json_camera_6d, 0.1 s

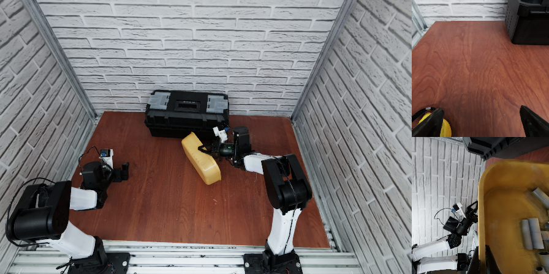R -19 51 898, -96 -4 29, 23 50 84, 5. L -401 125 943, 0 -39 92, 100 1 0, 93. Camera 885, 2 -63 -78
{"right": {"position": [-0.019, 0.051, 0.898], "rotation": [0.176, -0.867, 0.466, 0.229, 0.496, 0.838], "gripper": 0.005}, "left": {"position": [-0.401, 0.125, 0.943], "rotation": [0.013, -0.921, -0.390, 1.000, 0.014, 0.002], "gripper": 0.093}}

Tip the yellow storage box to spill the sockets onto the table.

{"right": {"position": [-0.035, 0.050, 0.885], "rotation": [0.182, -0.815, 0.550, 0.108, 0.573, 0.813], "gripper": 0.000}, "left": {"position": [-0.401, 0.125, 0.943], "rotation": [0.013, -0.920, -0.391, 1.000, 0.014, 0.002], "gripper": 0.093}}
